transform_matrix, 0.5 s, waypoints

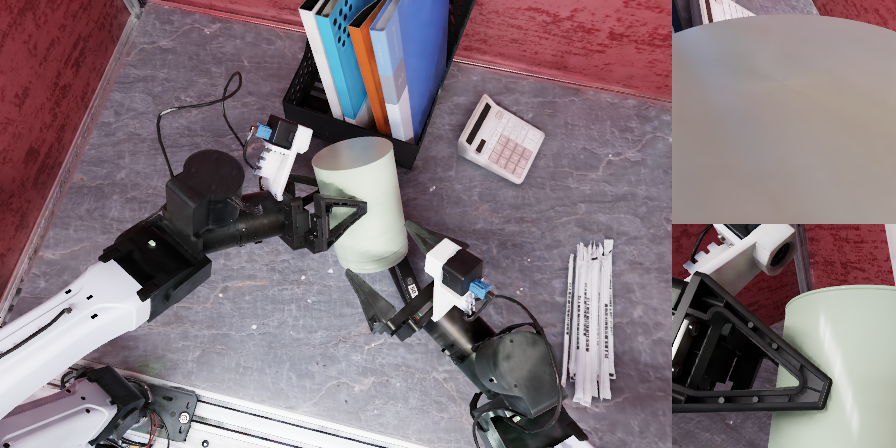R 270 -25 239, 58 81 -4, 79 -58 -18, 97. L 336 50 212, 53 -77 -36, -43 -61 66, 96. Camera 141 12 745, 29 6 -96, 22 -97 1
right matrix: 0.167 0.794 0.584 0.270 -0.075 -0.581 0.811 -0.025 0.983 -0.180 -0.038 0.239; gripper: 0.097
left matrix: 0.729 -0.434 0.530 0.336 0.197 -0.609 -0.769 0.050 0.656 0.665 -0.358 0.212; gripper: 0.096

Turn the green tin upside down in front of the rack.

right matrix: 0.225 0.683 0.695 0.285 -0.018 -0.710 0.704 -0.121 0.974 -0.171 -0.147 0.225
left matrix: 0.612 -0.549 0.570 0.326 0.115 -0.651 -0.750 0.060 0.782 0.525 -0.335 0.209; gripper: 0.077
